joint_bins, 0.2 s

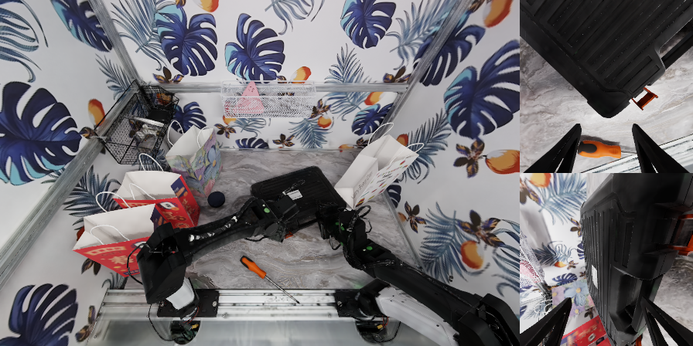R joints 27 59 17 13 6 93, 294 -179 110, 83 29 -48, -45 -17 -88, 90. L joints -57 96 74 -53 -9 -31, 223 19 109, 27 -11 -96, -40 -92 0, 69. Camera -55 58 798, 63 0 -78, 0 -100 0

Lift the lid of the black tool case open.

128 128 127 129 127 128 245 128 128 128 128 128 128 189
